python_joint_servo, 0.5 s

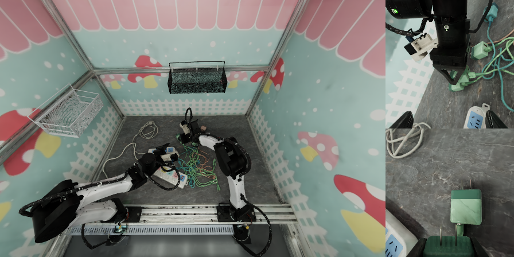R joints 28 121 82 -7 -23 7, 451 5 68, 39 64 -67, 59 -73 -35, 40. L joints -45 76 27 33 -13 52, 306 58 153, 83 -49 -28, -49 -37 -79, 69. Camera -58 -76 795, 63 0 -77, -1 -100 0
right.servo_j([0.486, 2.106, 1.426, -0.118, -0.396, 0.116])
right.gripper.move(0.040)
left.servo_j([-0.782, 1.335, 0.468, 0.577, -0.225, 0.899])
left.gripper.move(0.069)

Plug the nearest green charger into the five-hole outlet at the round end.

right.servo_j([0.387, 2.102, 1.473, -0.184, -0.713, 0.907])
right.gripper.move(0.000)
left.servo_j([-0.754, 1.446, 0.517, 0.647, -0.197, 0.906])
